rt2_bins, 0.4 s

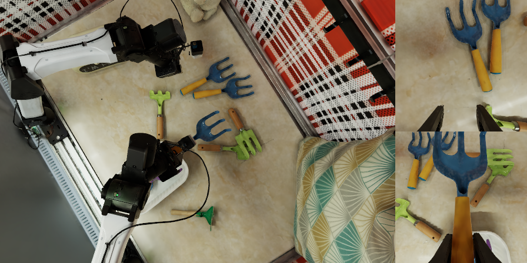R 349 -47 172, 58 5 -81, 3 -100 -4, 23. L 485 182 125, 36 -15 -92, -37 -93 0, 37. Camera 401 -72 892, 3 5 -100, 85 -52 0

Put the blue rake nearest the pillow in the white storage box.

0 91 118 127 128 123 132 255 128 128 128 128 128 128 144
